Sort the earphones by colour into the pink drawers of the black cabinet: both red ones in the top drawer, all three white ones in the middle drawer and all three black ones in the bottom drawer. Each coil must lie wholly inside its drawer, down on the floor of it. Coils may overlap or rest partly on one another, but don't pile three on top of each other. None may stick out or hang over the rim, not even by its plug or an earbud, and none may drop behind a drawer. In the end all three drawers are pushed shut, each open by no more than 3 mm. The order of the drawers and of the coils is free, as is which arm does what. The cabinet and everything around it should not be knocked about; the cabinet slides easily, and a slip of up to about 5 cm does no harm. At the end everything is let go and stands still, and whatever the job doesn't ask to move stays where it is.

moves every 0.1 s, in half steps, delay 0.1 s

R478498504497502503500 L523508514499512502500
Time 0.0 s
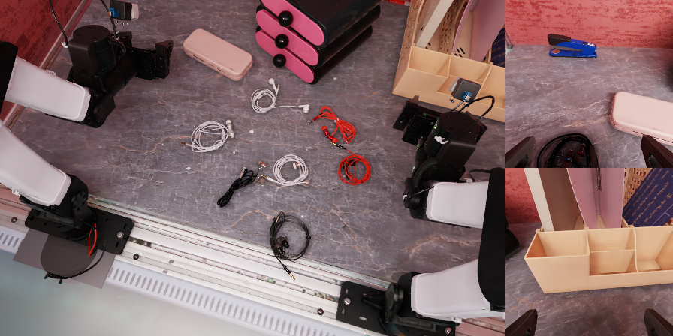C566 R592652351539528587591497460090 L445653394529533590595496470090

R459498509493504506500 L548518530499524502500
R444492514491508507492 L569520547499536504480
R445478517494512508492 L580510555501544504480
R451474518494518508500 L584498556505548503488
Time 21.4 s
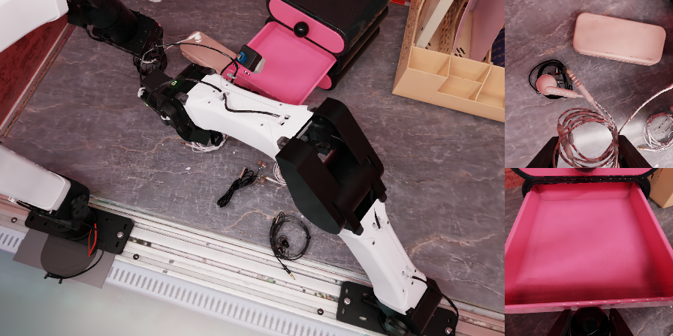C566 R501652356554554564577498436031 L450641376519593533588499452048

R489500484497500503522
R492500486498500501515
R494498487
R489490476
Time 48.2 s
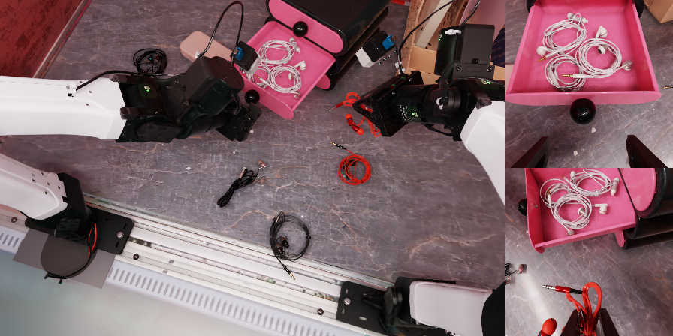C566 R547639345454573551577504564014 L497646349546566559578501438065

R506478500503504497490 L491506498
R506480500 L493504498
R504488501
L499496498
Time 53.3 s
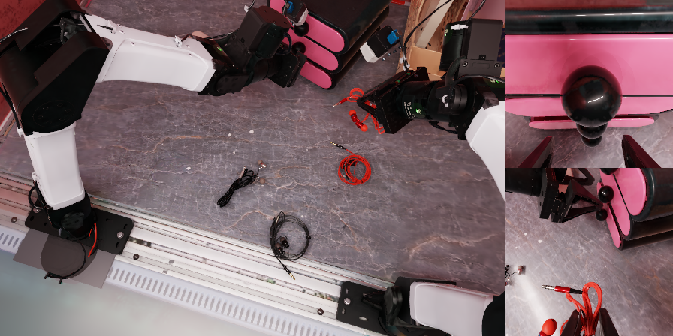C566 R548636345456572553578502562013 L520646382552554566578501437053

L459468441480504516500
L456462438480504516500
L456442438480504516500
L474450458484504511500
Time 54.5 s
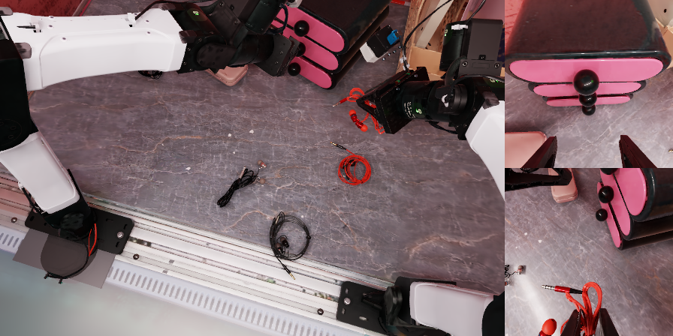C566 R548636345456572553578502562013 L515635374549564559576501436053

L503512497495502504500
L503512497495502504500
L501512498495502504500
L501512498
L499508498
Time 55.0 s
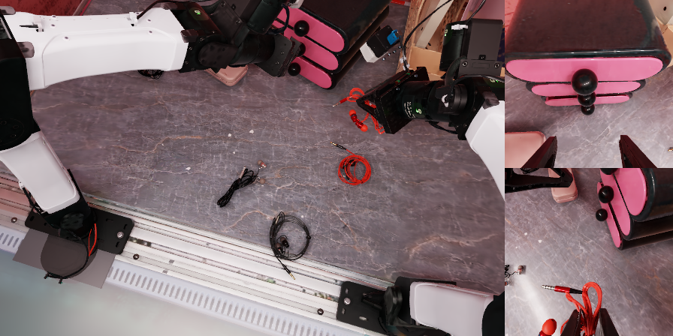C566 R548636345456572553578502562013 L515636373549565558576501435053

hold
hold
hold
hold
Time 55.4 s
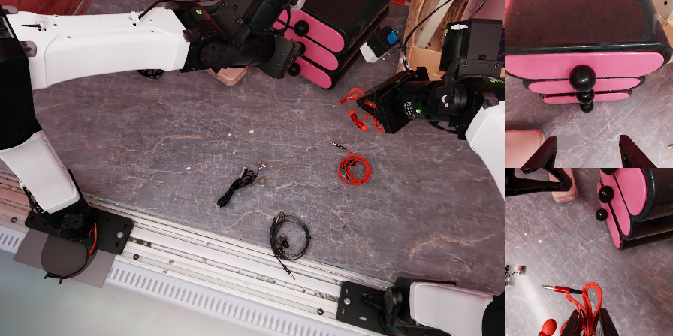C566 R548636345456572553578502562013 L515636373548566557576501435053

L511502516
L521504530
L531508543
L534512547
L536512546
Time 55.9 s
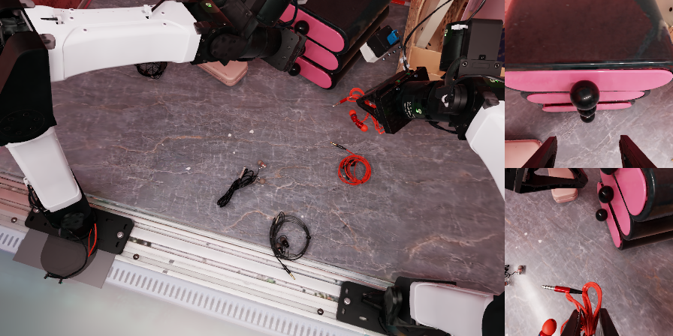C566 R548636345456572553578502562013 L519637379548566558577500436053

L535510544
L529508536
L522508527
L512506513501502502487
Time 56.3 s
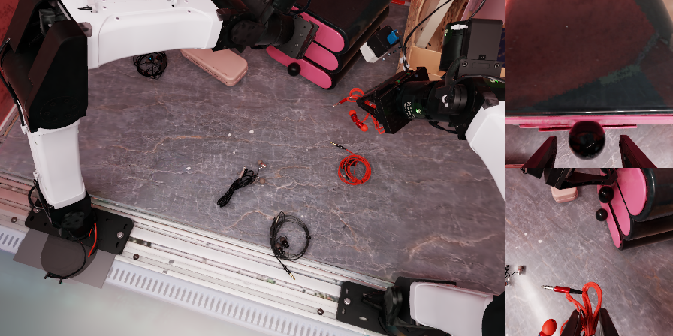C566 R548636345456572553578502562013 L525639386548566558577500436053

L505504505501502502487
L502504499501502502475
L502504499501502502482
L502502499501502502489
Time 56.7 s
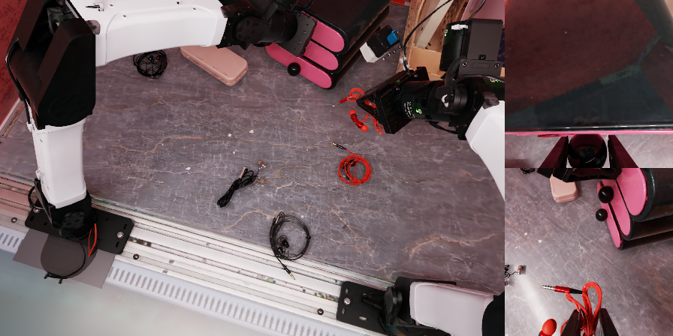C566 R548636345456572553578502562013 L525639387548566558577500436030

L502502499501502502492
L496502493501502502493
L490502488501502502493
L477504471
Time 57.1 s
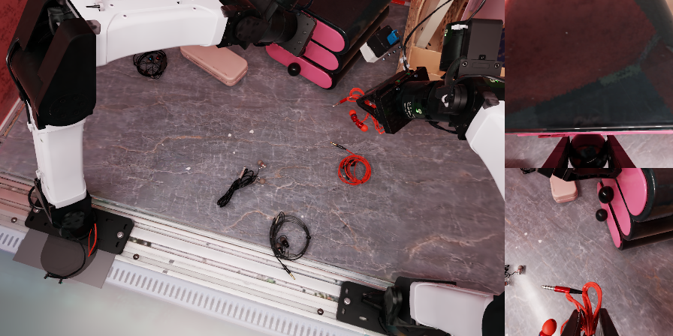C566 R548636345456572553578502562013 L525639387548566558577500436030

L462504454
L447504438
L438504432
L437504430
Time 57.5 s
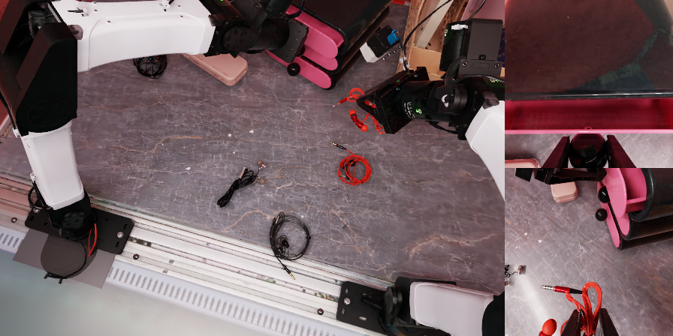C566 R548636345456572553578502562013 L520639381549565557576500435030

L437504428
L438504428
L437504428
L437502428
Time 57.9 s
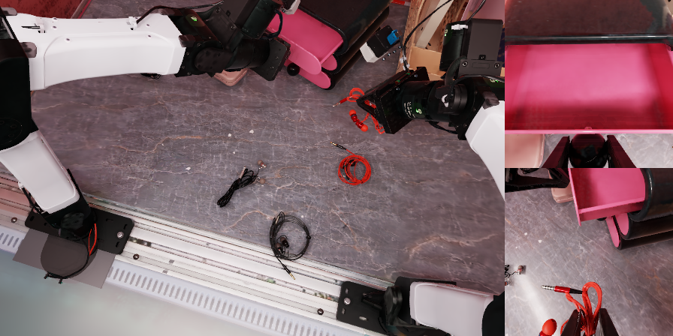C566 R548636345456572553578502562013 L511639371550566557576500435030

L437502428
L437502428
L435502429
R483480513500498500490 L447502442
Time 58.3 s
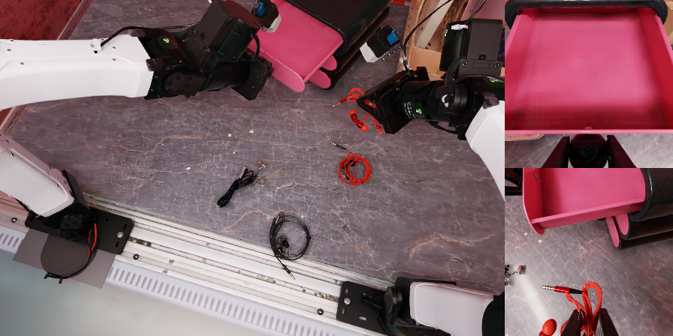C566 R548636345456572553578502562013 L503639361549566557576500435030

R465458524501496502490 L456502454
R458448528501494502490 L468502467
R447448525498494501490 L475500478
R448458523494494500490 L481500483
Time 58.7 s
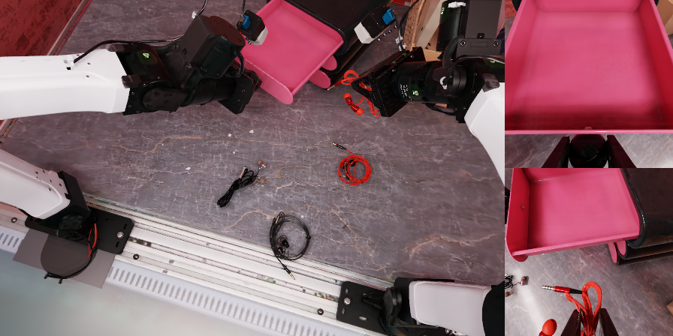C566 R542627350453569554575500566013 L499639356549566557576500434030

R443466526491494498490 L484500488501498502522
R442470529491494498490 L484500488501498502522
R440476529491496498490 L484500488502498499516
R438480530491496498490 L485496490
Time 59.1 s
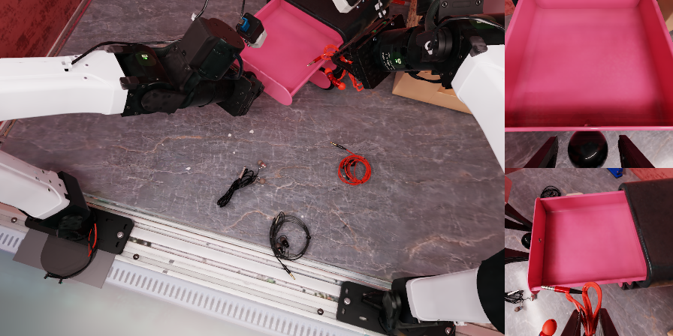C566 R531619357448569551570500571013 L499639356549567556575500434051

R437488534493496496490 L478486481
R435494537493496496490 L472476475
R435504541493496496490 L471458471
R437510542493496496490 L469448471
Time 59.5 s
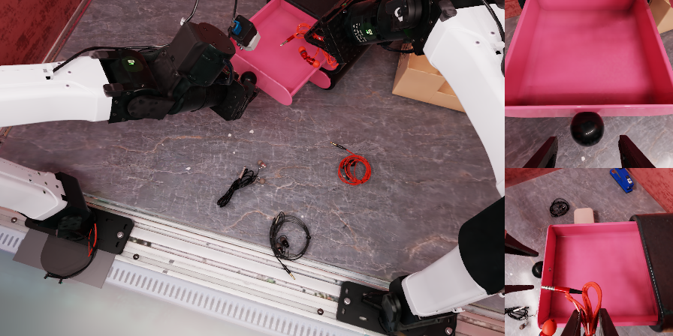C566 R520615364445568548566500575013 L496635351551565557575500434051

R460512528493500496490 L477462484
R465516524495500495490 L488474493
R469516521495500495490 L494490502
R464514527497498497490 L499496502
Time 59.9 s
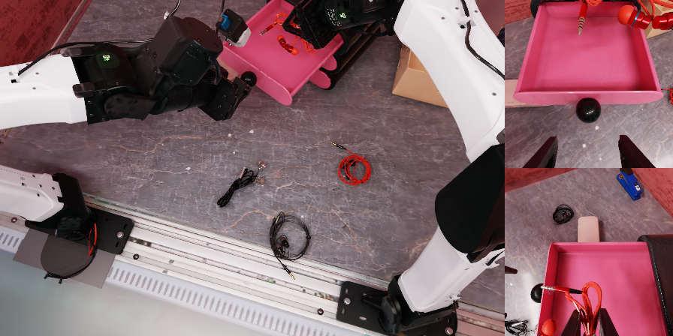C566 R512616370444569546564501577013 L493631349549566557575501434051

R472516518 L501492504
R488526510495502495490 L503490503
R499528502497504497490 L503490503
R501530502 L503494503
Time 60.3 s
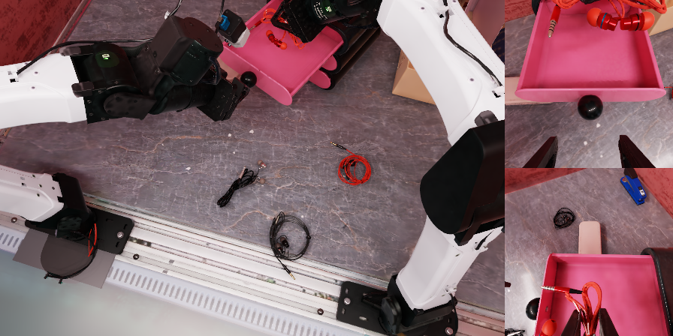C566 R509618373443569544562501578013 L492630349549566557576501435051

R501534504
R502534501
R503530503
R505530503
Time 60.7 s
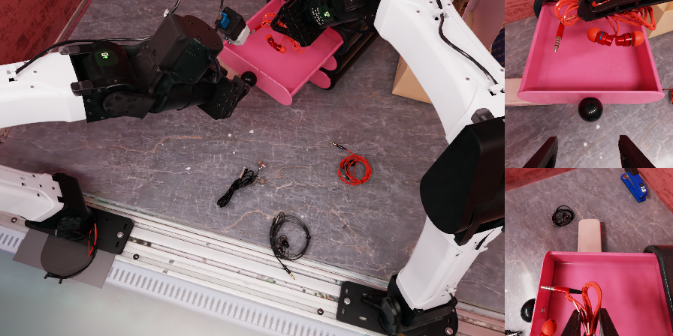C566 R509621373443569544562502578013 L493630349549566558576501435051

R505524503
R502518501
R502514501
R504514499
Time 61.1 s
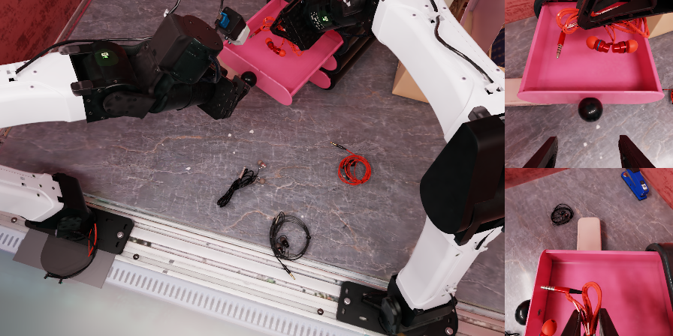C566 R509623373443569544562501578013 L493630349549566558576501435051

R504514499
R503514497
R504510499
R504504499
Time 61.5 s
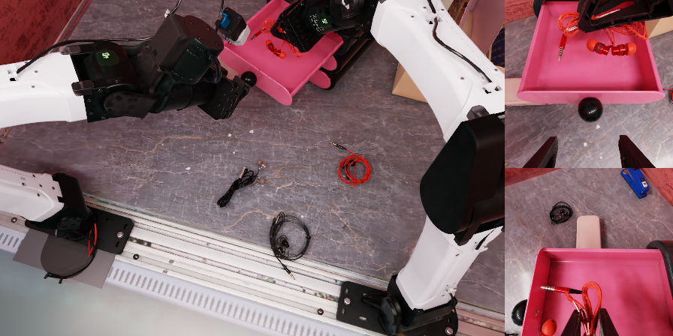C566 R509625373444570544563502578013 L493630349549566558576501435051

hold
hold
R499496498
R498494499
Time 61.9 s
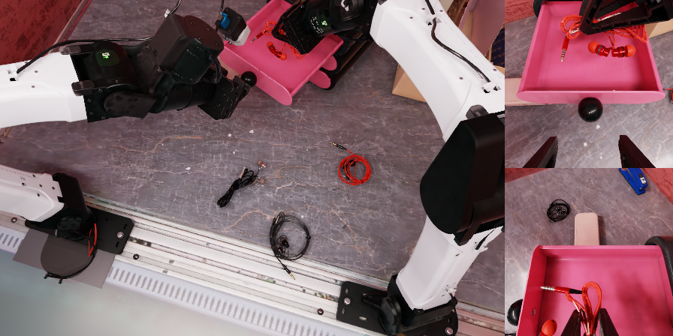C566 R510625374445571545564501577013 L493630349549566558576501435051

R498494499
R498494499
R498494499
R498494499
R498494499
R499494498
R499494498
R500494500
R500494500
R500496500
R500496500
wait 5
R493510498500504500490
R486522496500510500490
R486540496500508500490
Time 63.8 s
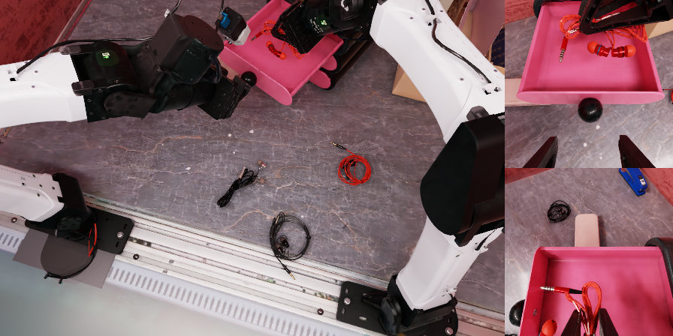C566 R509625373445570545565501576013 L493630349549566558576501435051

R491556498498506499490
R500558508
R503556512
R501550512
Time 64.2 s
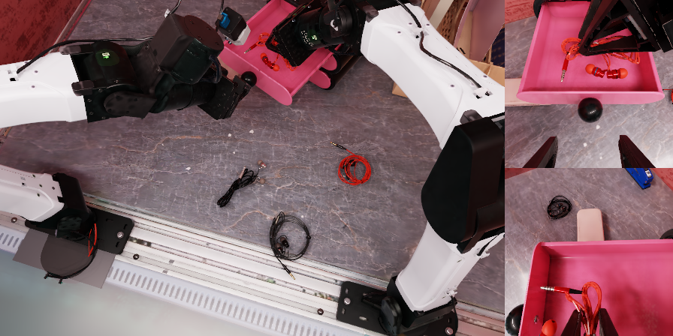C566 R507632372446571545566502575013 L493630349549566558576501435051

R499548513
R499538513
R499532511
R500532506
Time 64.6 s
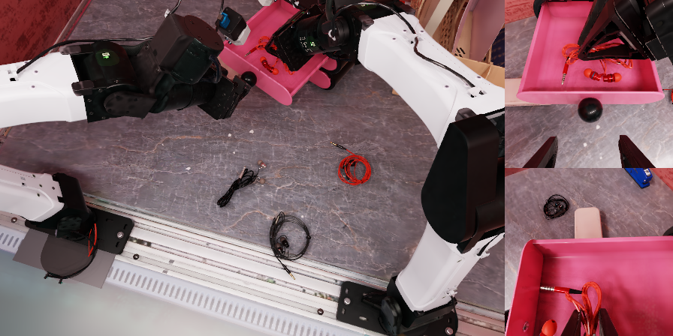C566 R507633373445569547566501575013 L493630349549566558576501435051

R501534504
R501536504495502497514
R502538501495502497511
R502536501495502497509
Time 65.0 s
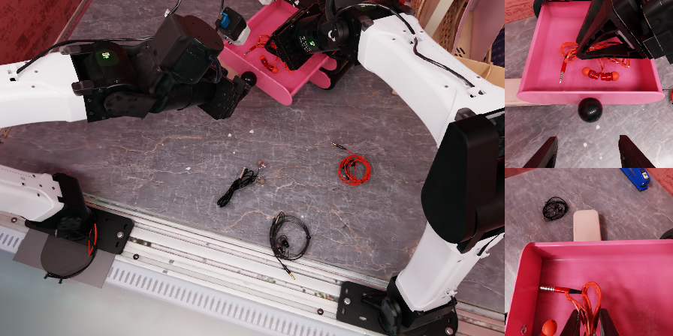C566 R507634373446569548566500575024 L493630349549566558576501435051

R501530502
R504496499
R506464492
R510430493
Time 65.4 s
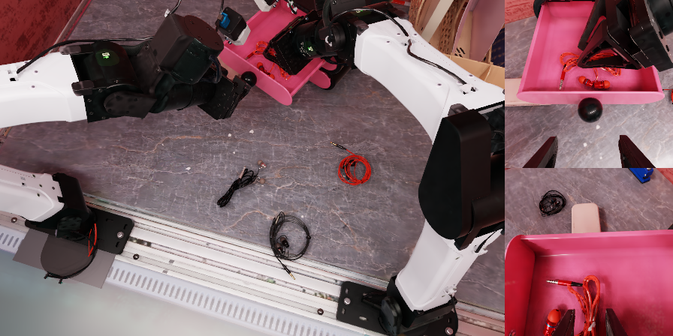C566 R507637373447571546567501574024 L493630349549566558576501435051

R512402497
R522390496
R530400488
R546438464493502498500
